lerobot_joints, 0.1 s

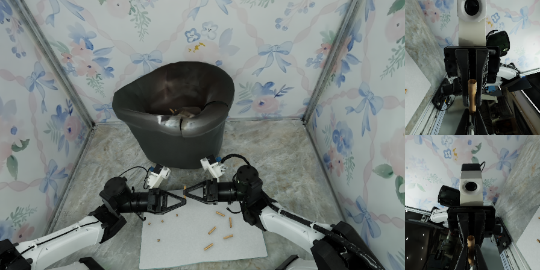R joints 34 74 33 41 -56 71, 204 -1 251, 0 100 -1, 30 -1 -95, 6. L joints -33 67 26 40 55 -71, 180 18 243, 1 -100 0, -30 0 95, 6. Camera -115 -73 876, 66 3 -75, 0 -100 -4
{"right_j1.pos": 34.0, "right_j2.pos": 74.1, "right_j3.pos": 32.6, "right_j4.pos": 40.8, "right_j5.pos": -56.2, "right_j6.pos": 71.4, "right_grip.pos": 7, "left_j1.pos": -33.1, "left_j2.pos": 66.9, "left_j3.pos": 25.9, "left_j4.pos": 40.3, "left_j5.pos": 55.5, "left_j6.pos": -70.7, "left_grip.pos": 6}

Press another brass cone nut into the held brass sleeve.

{"right_j1.pos": 34.0, "right_j2.pos": 74.1, "right_j3.pos": 32.6, "right_j4.pos": 40.9, "right_j5.pos": -56.2, "right_j6.pos": 71.4, "right_grip.pos": 0, "left_j1.pos": -33.0, "left_j2.pos": 67.0, "left_j3.pos": 26.0, "left_j4.pos": 40.3, "left_j5.pos": 55.6, "left_j6.pos": -71.1, "left_grip.pos": 27}
